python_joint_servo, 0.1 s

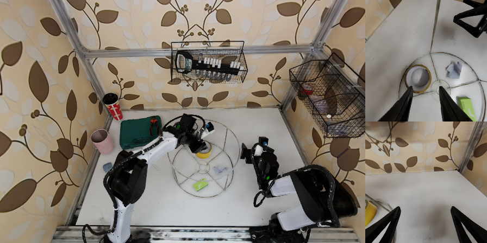R joints 3 86 13 60 11 4, 359 -314 116, 96 -13 -23, -14 -99 -4, 93. L joints -38 120 97 -31 19 27, 391 -70 130, 23 -61 -76, -95 -33 -2, 45. Camera -107 42 879, 66 -3 -75, -9 -100 -4
right.servo_j([0.056, 1.506, 0.221, 1.052, 0.192, 0.074])
right.gripper.move(0.093)
left.servo_j([-0.668, 2.102, 1.696, -0.547, 0.336, 0.467])
left.gripper.move(0.045)

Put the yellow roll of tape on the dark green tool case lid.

left.servo_j([-0.680, 2.166, 1.723, -0.544, 0.363, 0.497])
left.gripper.move(0.044)
